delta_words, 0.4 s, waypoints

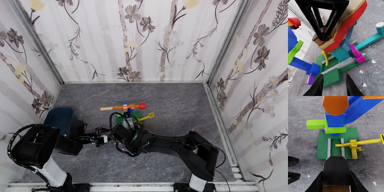R -85 778 405, -15 68 72, 98 1 20, 39. L -188 823 400, 92 26 29, 7 62 -78, 35. Camera 903, 0 77 64, 100 0 0

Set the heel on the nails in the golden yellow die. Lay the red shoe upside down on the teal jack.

R down 2 tipaway 0 close 39 L right 0 tipaway 0 open 1
